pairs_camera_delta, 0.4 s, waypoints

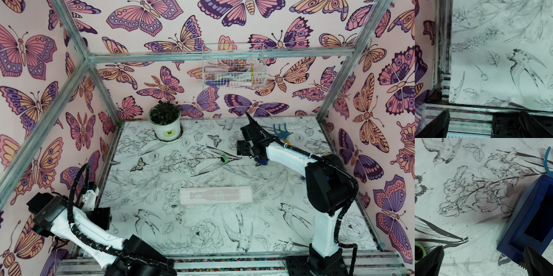R 202 44 988, 6 2 100, 100 -1 -6, 89. L -370 279 718, -2 35 94, 99 -9 5, 79. Camera 889, -2 -64 -77

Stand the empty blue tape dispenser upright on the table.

R: position x=+58 y=-23 z=-7 rotation rx=+5.3 ry=+12.7 rz=+15.6 grip=+1 | L: position x=+0 y=+0 z=+0 rotation rx=+0.0 ry=-0.1 rz=+0.1 grip=+1
